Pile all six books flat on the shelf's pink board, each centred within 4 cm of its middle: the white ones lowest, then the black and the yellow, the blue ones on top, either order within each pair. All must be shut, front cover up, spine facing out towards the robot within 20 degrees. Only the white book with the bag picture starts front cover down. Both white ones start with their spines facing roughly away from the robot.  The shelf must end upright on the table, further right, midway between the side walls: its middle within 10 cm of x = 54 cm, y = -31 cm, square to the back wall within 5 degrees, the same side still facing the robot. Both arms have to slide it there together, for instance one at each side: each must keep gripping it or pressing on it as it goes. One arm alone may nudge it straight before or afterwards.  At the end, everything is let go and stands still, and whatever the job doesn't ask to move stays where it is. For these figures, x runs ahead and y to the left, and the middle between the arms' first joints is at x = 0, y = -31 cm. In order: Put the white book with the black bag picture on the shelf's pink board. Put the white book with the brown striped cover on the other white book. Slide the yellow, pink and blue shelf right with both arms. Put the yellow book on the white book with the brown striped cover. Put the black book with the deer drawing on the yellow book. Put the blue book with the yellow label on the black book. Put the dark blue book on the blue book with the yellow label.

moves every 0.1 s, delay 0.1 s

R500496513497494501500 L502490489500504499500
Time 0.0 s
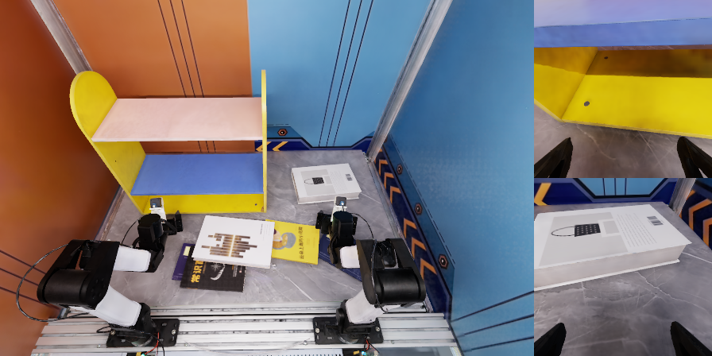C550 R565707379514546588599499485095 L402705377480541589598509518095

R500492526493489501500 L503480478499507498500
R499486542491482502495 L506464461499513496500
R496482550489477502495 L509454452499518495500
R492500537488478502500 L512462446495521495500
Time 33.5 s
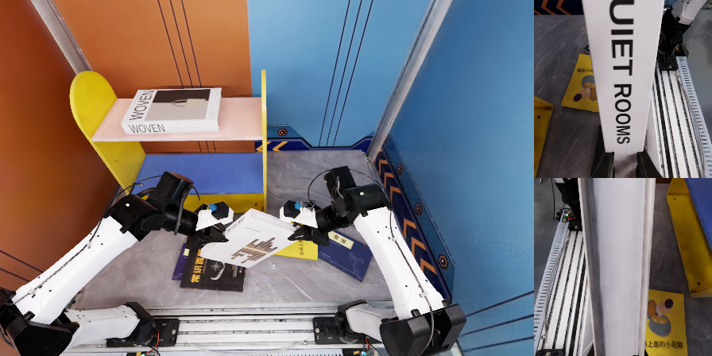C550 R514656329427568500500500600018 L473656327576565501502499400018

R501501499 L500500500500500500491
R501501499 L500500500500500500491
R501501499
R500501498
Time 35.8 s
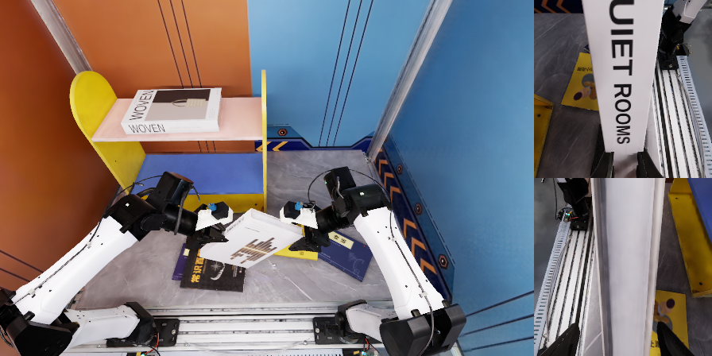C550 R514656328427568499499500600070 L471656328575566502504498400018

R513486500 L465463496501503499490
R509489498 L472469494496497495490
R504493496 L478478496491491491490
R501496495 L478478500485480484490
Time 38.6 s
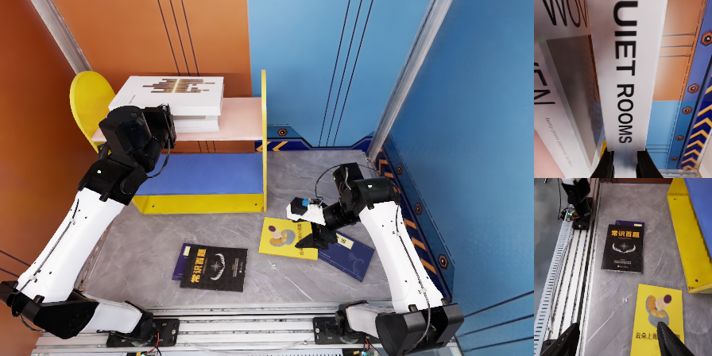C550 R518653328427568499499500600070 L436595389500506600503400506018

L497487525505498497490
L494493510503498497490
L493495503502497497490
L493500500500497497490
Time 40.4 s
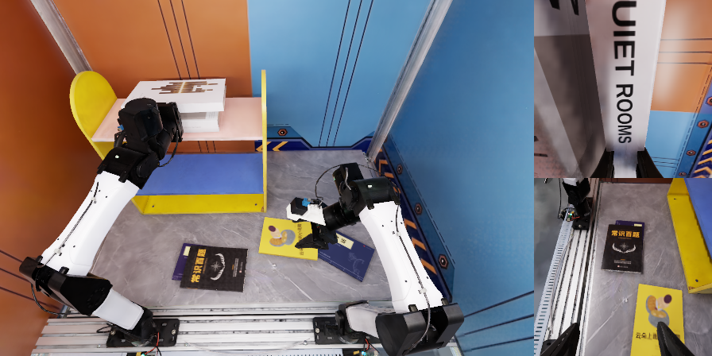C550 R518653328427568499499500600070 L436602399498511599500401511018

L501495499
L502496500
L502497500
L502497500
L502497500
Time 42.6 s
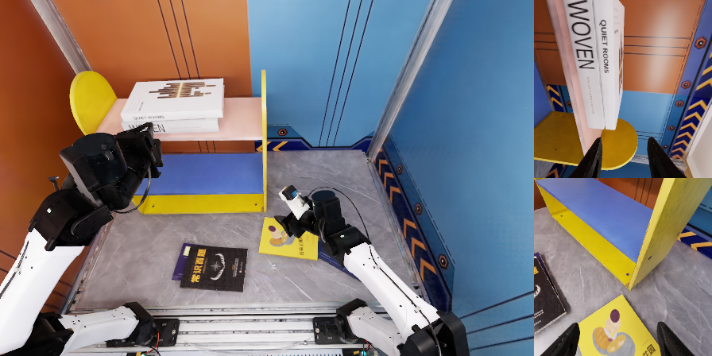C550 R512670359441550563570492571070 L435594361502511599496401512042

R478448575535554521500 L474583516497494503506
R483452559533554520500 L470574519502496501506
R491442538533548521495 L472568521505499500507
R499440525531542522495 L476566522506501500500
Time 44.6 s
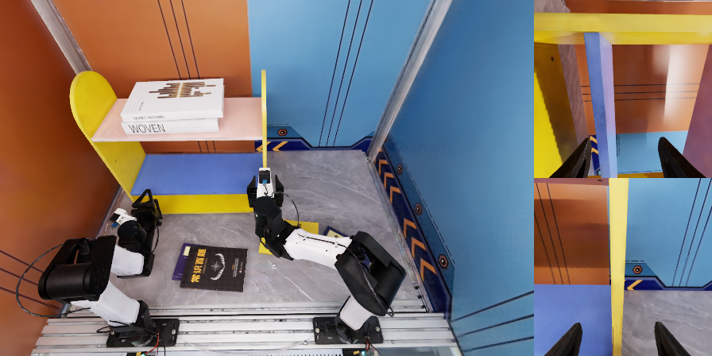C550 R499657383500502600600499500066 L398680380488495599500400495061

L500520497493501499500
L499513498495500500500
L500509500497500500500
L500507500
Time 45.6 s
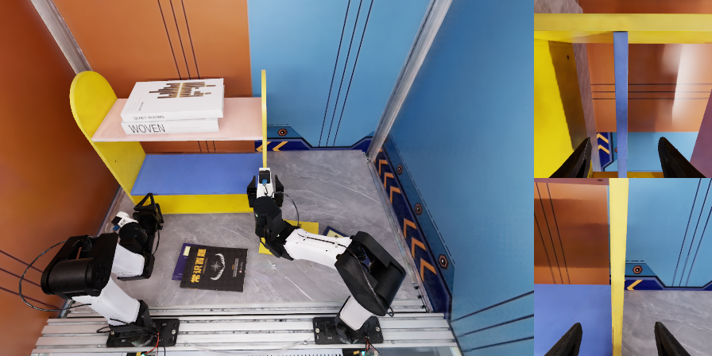C550 R499657384499502600600499501066 L398685379489501599499400501061

R499501540 L499498542
R503504542 L500493544
R502505527 L500493528
R501504513 L501495515
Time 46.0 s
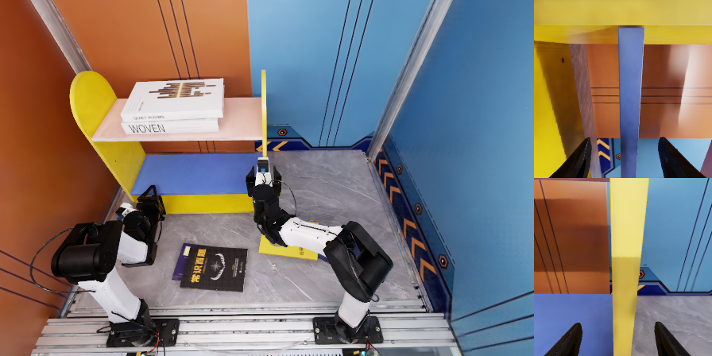C550 R498656395500502600600500500066 L397686390489502599499400502061

R501503504500499500478 L502496506501500500482
R502502502500500500478 L502494505501500500482
R503502502500500500488 L501493505502499500490
R503502503 L501493505
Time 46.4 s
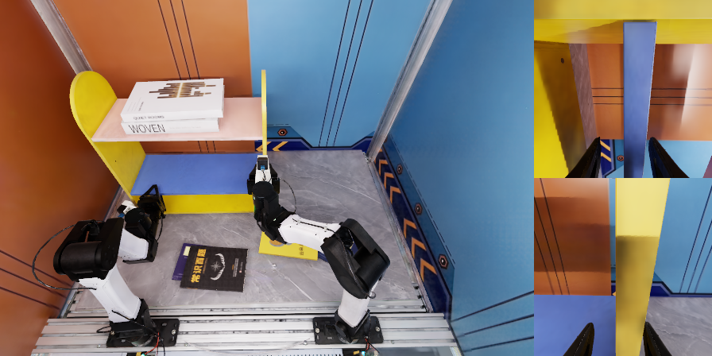C550 R497657396498502600600500502045 L397687391489503599499400503044

R503502502 L501492504
R503502502 L500494503
R502501501500501500478 L499497501501500500478
R501501501500501500478 L499498500501500500478
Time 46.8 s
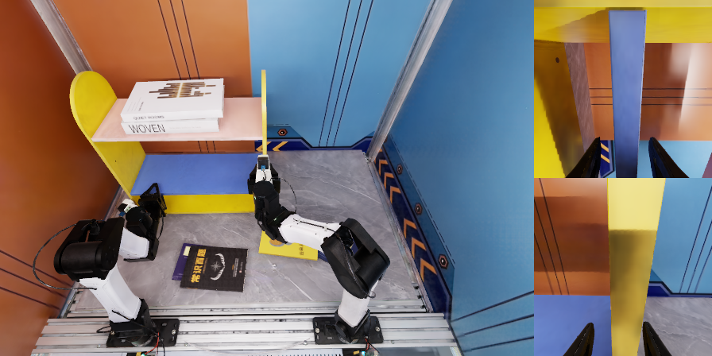C550 R497657397498502600600500502040 L397685393489502599499400502039

R501501500500501500488 L500498500500500500488
hold
R501499500
R501499500
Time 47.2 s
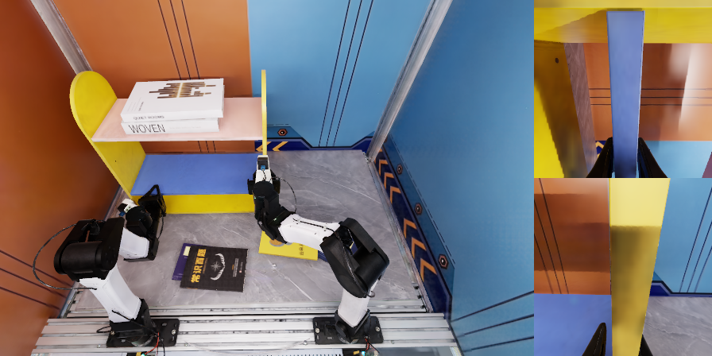C550 R497658397498503600600499502023 L397685393489502599499400502022

R501499500501500500478 L500499500500500500478
R501499500501500500478 L500498500500500500478
R498499499501499500489 L500499500500500500489
R498499499501499499489 L500499500500500500489
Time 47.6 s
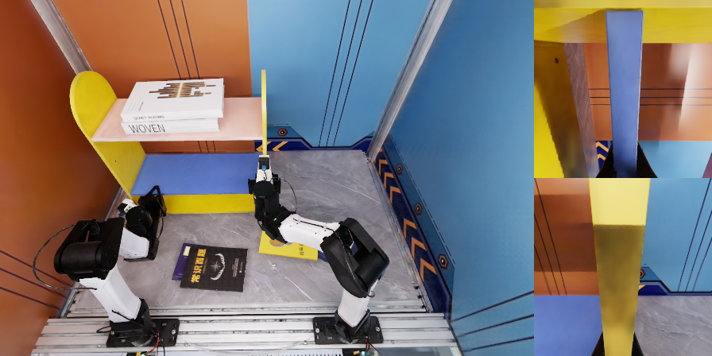C550 R498658397500502600600500500013 L397685393489502599499400502012

R498499499501499499489 L500499500500500500489
R498499499
R498499499
R498499499
R498499499
R498499499
R498499499
R498498499
R498499499
R501499499 L502499500
R503499499 L505499499
R509499498 L511499498
R516499497 L517499498
R525499495 L526499496
R534499494 L534499495
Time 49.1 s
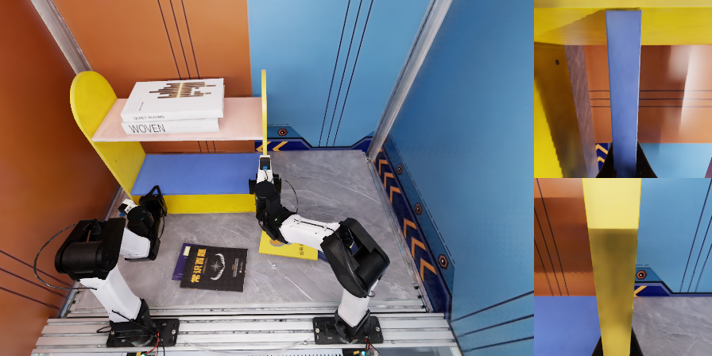C550 R499658397498501600600501502012 L398685393486502599500400502012

R542499491 L543499494500504499490
R547499489498502498490 L548499493500505499490
R550499488498502498490 L551499493500506500490
R552499488498503498490 L553499492500506500490
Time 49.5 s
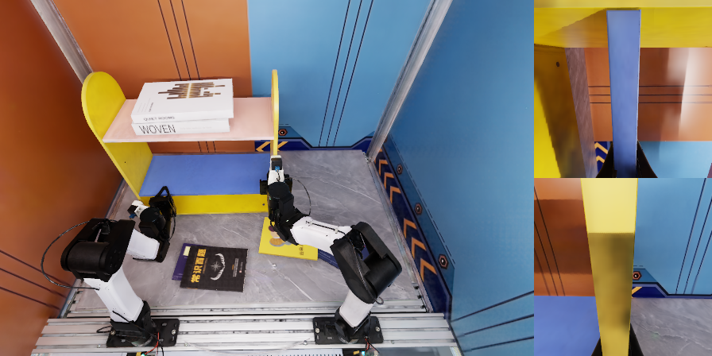C550 R506658397496501600600501504012 L405685392483501599500400501012

R553499488499503498490 L554499492500506500490
R554499488499503498490 L555499493500506500490
R555499488499503498490 L555499494500507500490
R555499488499503498490 L556499496500507500490
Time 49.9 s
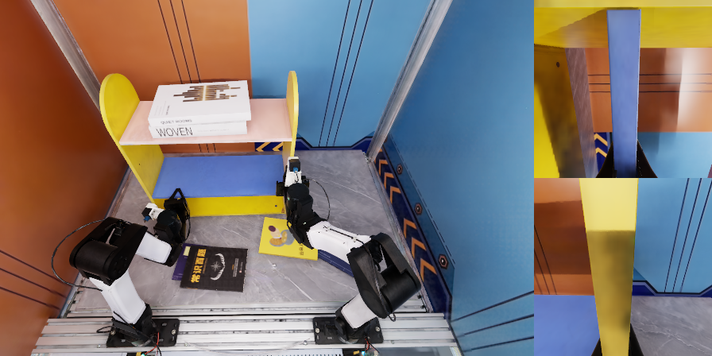C550 R520658395495502600600501505012 L420685389482501598500400501012

R554499488499504498490 L556498498500508500490
R553499489500504498490 L554498499500508500490
R550499489500504498490 L551498499500508500490
R546499489500504498490 L547498499501507501490
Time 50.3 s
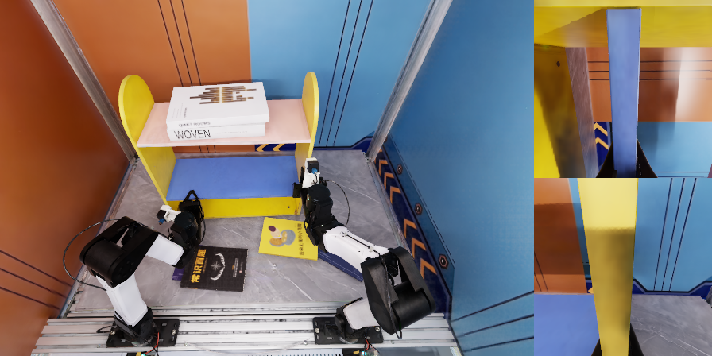C550 R533658393494502600600501506013 L433685387482502598500400502012

R536499490500505498490 L537498501501507501490
R532499491500505499490 L533498501501507501490
R530498491500505499490 L531498501501508501490
R527498491500505499490 L528498501501508501490
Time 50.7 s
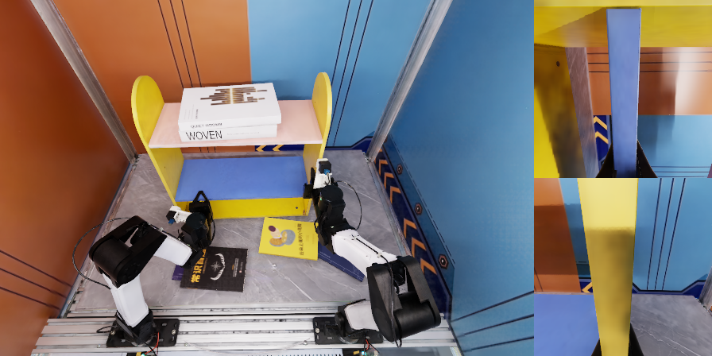C550 R540658393494502600600501506013 L440685386482502598500400501012

R526499491500505499490 L527498502501508501490
R524498491500505499490 L525498502501508501490
R522498491500505499490 L523498503500508501490
R520498491500506499490 L521498503500508501490
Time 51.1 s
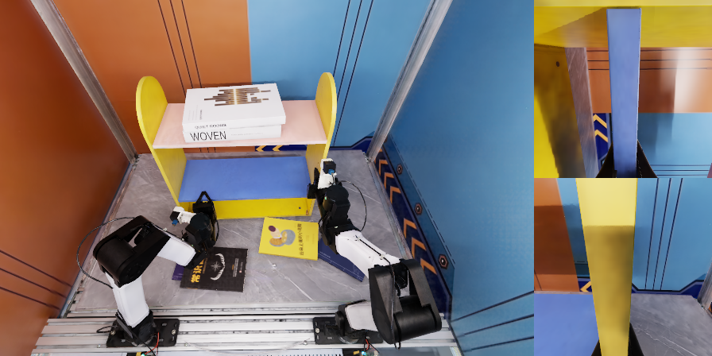C550 R543658393493503600600501507013 L443685386481501598500400501012

R515498492501506499490 L515498504500508501490
R511498492501506499490 L512498504501508501490
R508498492501506499490 L509498504501508501490
R506498492501506499490 L507498504501509501490
R503498492501506499490 L505498503500509501490
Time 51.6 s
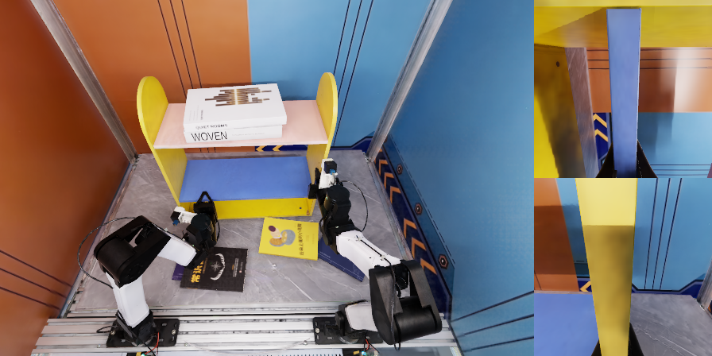C550 R544658392493503600600501507013 L443685386481501598500400501012

R501498492501505499490 L503498503500509501490
R503498493501505499490 L504498503500509501490
R504498493501504499490 L504498502500508501490
R504498494501503499490 L504498502500508501490
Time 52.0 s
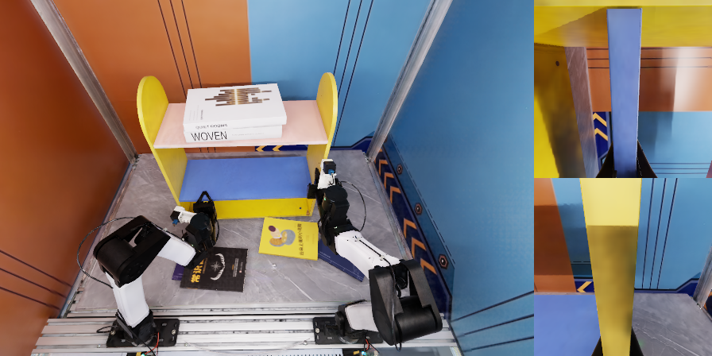C550 R544658392496503600600501504012 L443685386482501598500400501012

R504498494501503499490 L504498502500508501490
R504498494501503499490 L504498502500508501490
R504498494501503499490 L504498502500507501490
R504498494501503499490 L504499502500507501490
R504498494501503499490 L504498502500507501490
R504498494501503499514 L504498502500507501514
R504498494501503499512 L504498502500507501511
R504498494501503499510 L504498502500507501509
R502498494 L502498500500505501500
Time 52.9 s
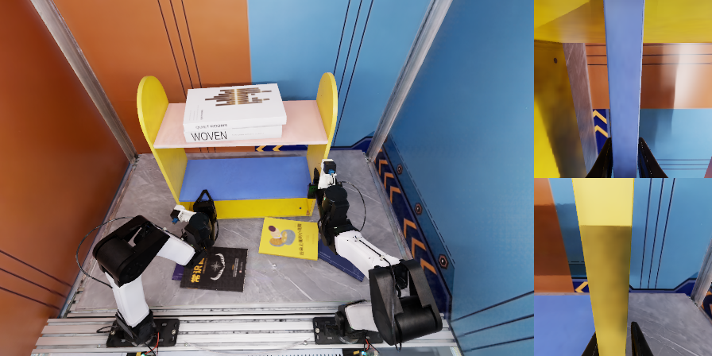C550 R545658392498503600600501502024 L444685387486501599500400501023

R500499494
R499499495 L498502498
R499500498500500500522 L497504498499499501522
R499500499500500500522 L497503498500499500522
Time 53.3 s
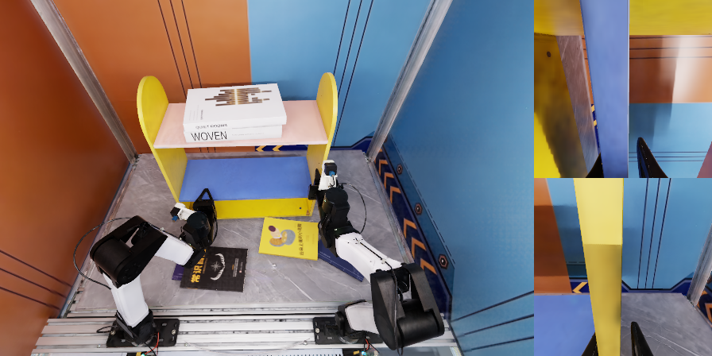C550 R545657391499502600600500501028 L445684387490501600500400501027

R499500500500500500513 L497501499500498500513
L498501499
hold
hold
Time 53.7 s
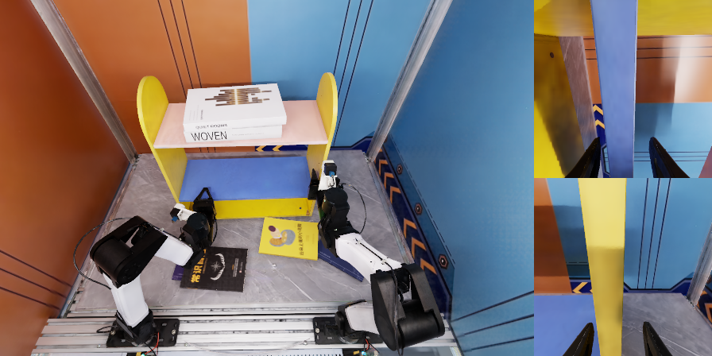C550 R545657391500502600600500500045 L444685387490501600501400501045

R499500485 L500500486
R500500469 L502500473
R494508452495498506500 L510501455499502500500
R489516445490496511500 L519497446500503499500
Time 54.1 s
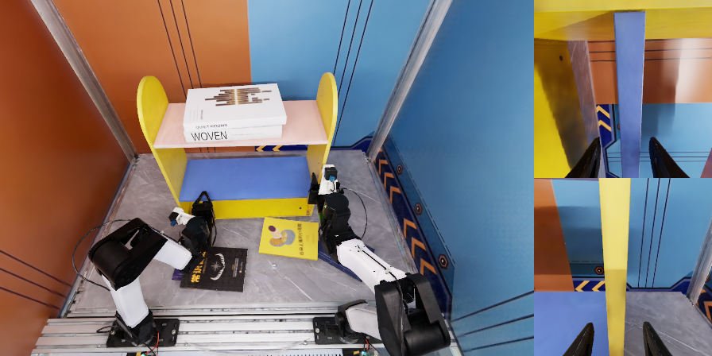C550 R544657384498501600600501502045 L444686382490503599502400503045

R475539459477494523491 L539501458497509498505
R467562474465493533491 L554508474493513499505
R463581481454496538487 L565517483488516500508
R464583476449500541492 L572521484485518502505
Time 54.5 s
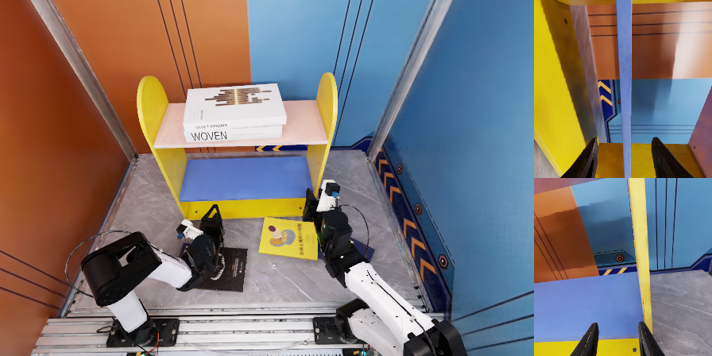C550 R536663371488514598597523509035 L458686368503504600501400504050

R467570465449507541488 L574525477482519503507
R471563458448513540492 L574529470481520505505
R478560447446520536488 L569532463479520507507
R485560439444525532492 L566532457479520508505
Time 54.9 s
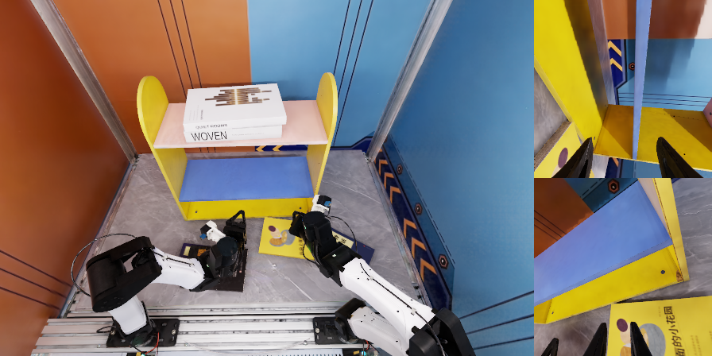C550 R524683360477551583581557488020 L482688361523516596504401516059

R495554431445531525490 L555532456480518509506
R503548427445536519494 L547530456481516510500
R511541431451536511495 L533529463484512510500
R517537436457536505500 L524526470486509509500
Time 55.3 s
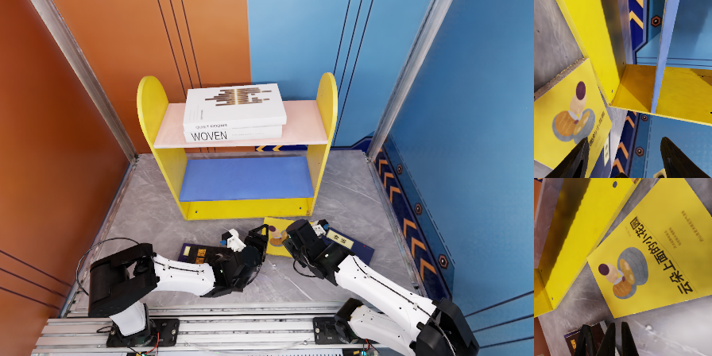C550 R519697342476579556556559442006 L500692348540531586513405529065

R518540452468528501496 L512522481490505507500
R516543466478520499500 L506519490493502506500
R513544479486512497500 L503515495495500504500
R511545484489507496500 L503512497496500503500
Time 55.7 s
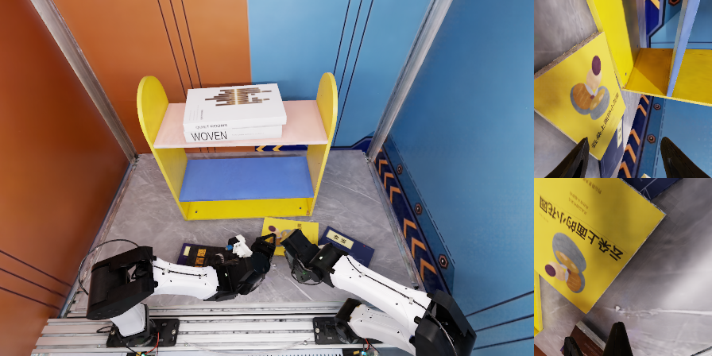C550 R522708330483591538537542417000 L504695342544539581519408534065

R505532492493504498500 L503510498496500502500
R502522496496503499500 L504509498497500502500
R502513496497502499500 L503507498497500502500
R504510495496501498500 L501505499
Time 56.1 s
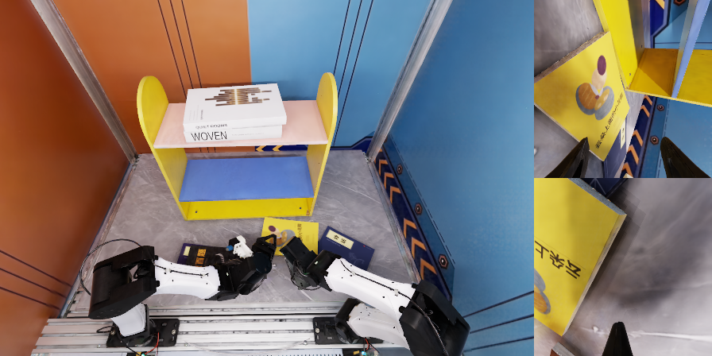C550 R523716328484592536534539414000 L504697342543542580520409537065

R506509493495501497500 L501503499
R507509492494501496500 L501501499
R508510491494501495500
R509510491494501495500
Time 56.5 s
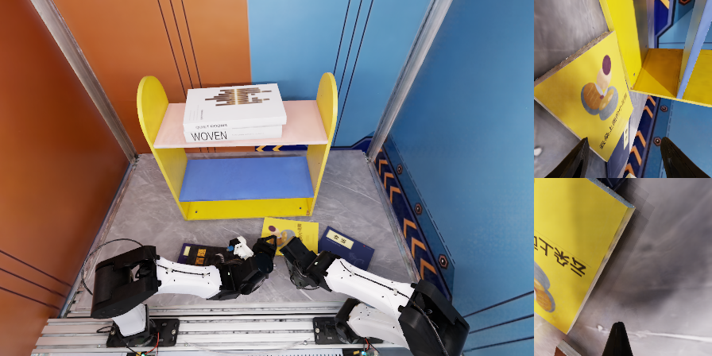C550 R522716329483591537533540415000 L504698342542544579521410538065

R508508492495501496500
R507506493496500497500
R506504494497500497500
R504503496498500498500
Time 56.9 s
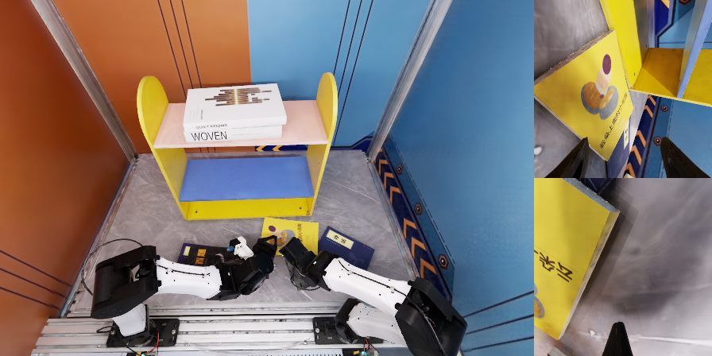C550 R523718327485593534534537413000 L505698342542544579521410538065

R503502498
hold
hold
hold
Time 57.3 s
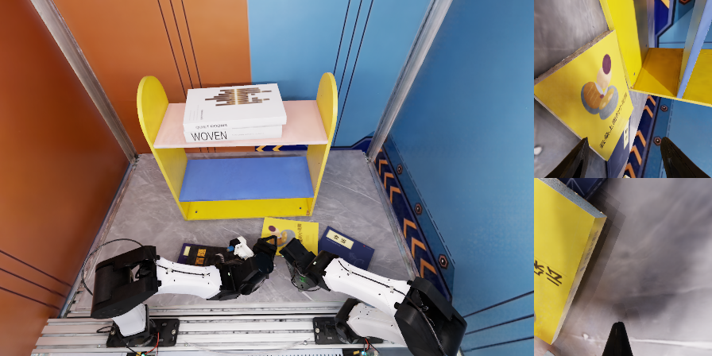C550 R524719326487594532534535413000 L505698342542544579521410538065

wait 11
R501499509500503500500
R503499517500506500500
R504498524500508500500
R501495529501507501500
R495491530504504503500
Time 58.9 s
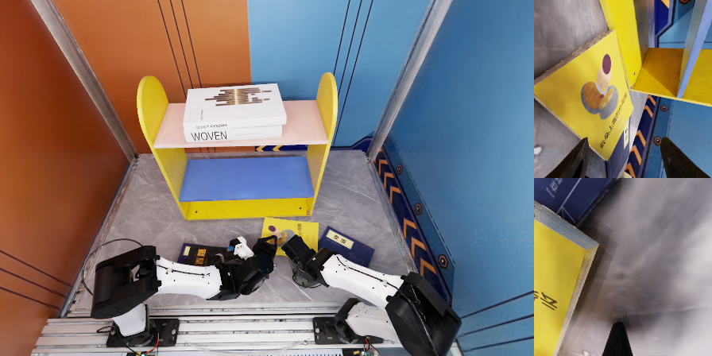C550 R527721329491595530529532410000 L505698342542544579521410538065

R494492528504502503500
R494492524504500502500
R495491524504499502500
R496491524504499502500
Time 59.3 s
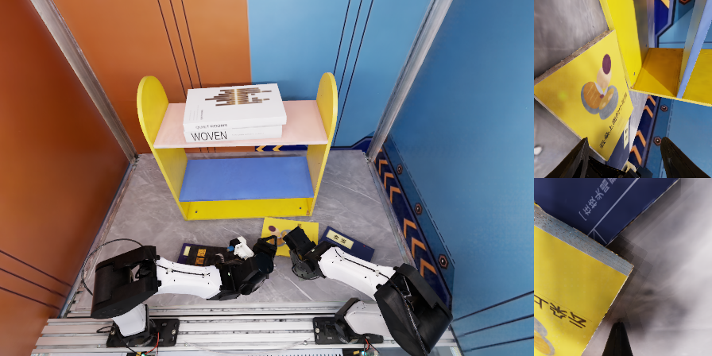C550 R528721335492594532525533409000 L505698342542544579521410538065

R498491523503499502500
R499492523503498502500
R500491524503498502500
R500490525504498502500
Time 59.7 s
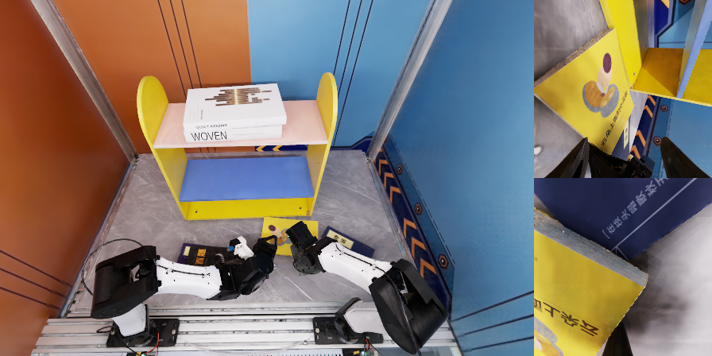C550 R529721339491595531524533409000 L505698342543544579521410538065

R500490526504498502500
R500490525505498501500 L508506502
R502490525505498501500 L517512504
R498489531506498502500 L525518506
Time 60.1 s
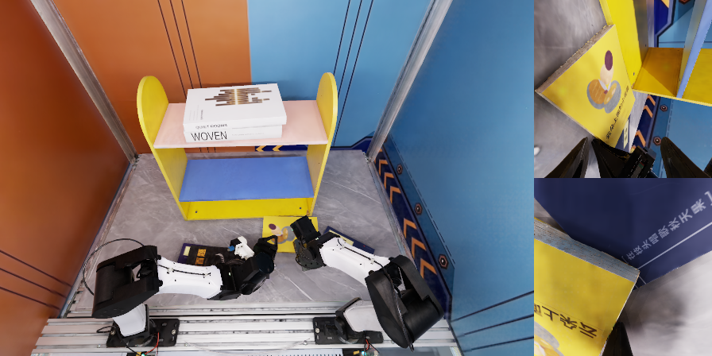C550 R531721342491595531525532409000 L506699342543543579521410538065

R494489538507499502500 L526520507
R491485542507499503500 L523516507
R488480544507498503500 L521512506
R488471545510499504500 L512509504
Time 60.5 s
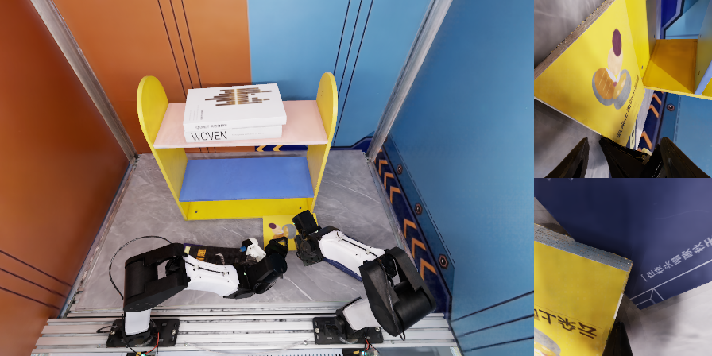C550 R533721345492596526525528407000 L514706345543544579522410538065

R488463546513499504500 L506507502
R488458548517500504500 L499506501
R488459548518500504500 L499504500
R488459549519500504500 L498503500
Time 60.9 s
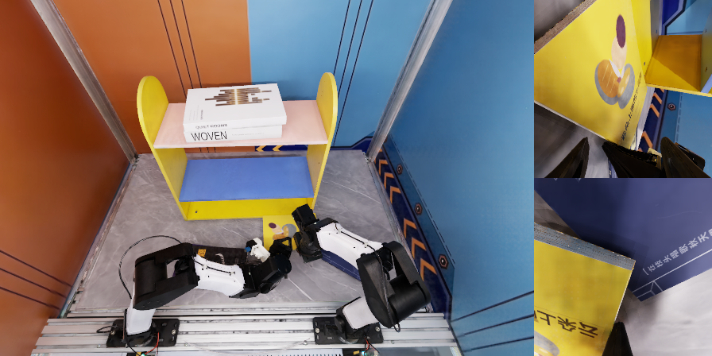C550 R532719345493598520527521406000 L517707345543544579521410538065

R489459549520500505500 L498504500
R489458550521501505500 L497504500
R489458550521501505500 L497504500
R489457551522501505500 L497504500
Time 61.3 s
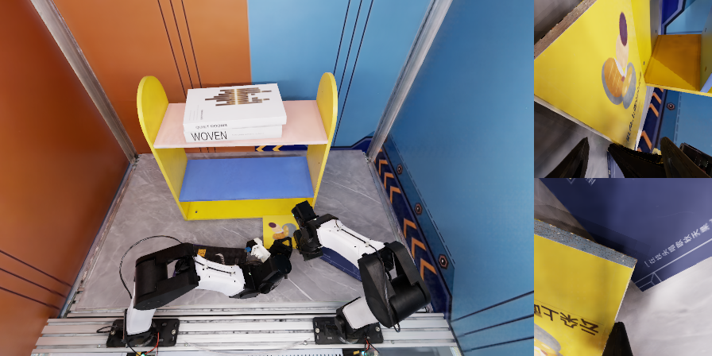C550 R532717345493598518527519406000 L517707345543543579521410538065

R489457551522501505500 L497503500
R489456551523501506500 L497503500
R489458551523501506500 L498502500
R489461551523501506500 L498503500
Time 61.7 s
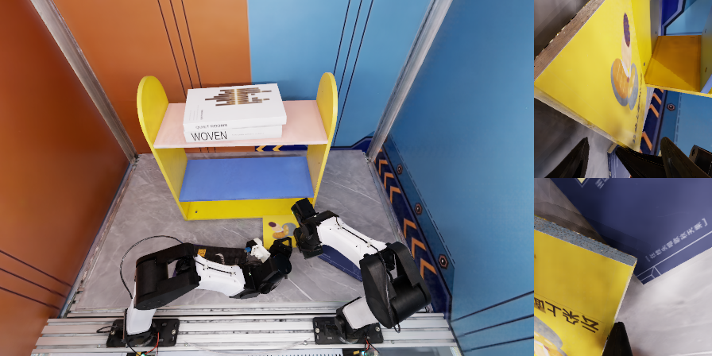C550 R532714345493598517528518406000 L517708345543543579521410538065

R489464551523501505500 L498503500
R489466550523502505500 L498502500
R489466550523502505500 L498502500
R489466550523502505500 L498502500
R489466550523502505500
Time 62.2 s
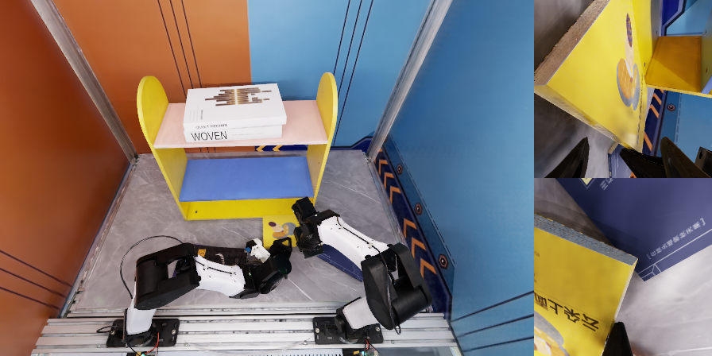C550 R532713345493598517528518406000 L517708345543543579521410538065

R489466550523502505500
R489466550523502505500
R489466550523502505500
R489466550523502505500 L500499506
R489466550523502505500 L500499511
R489466550523502505500 L501499516
R489466550523502505500 L501499521
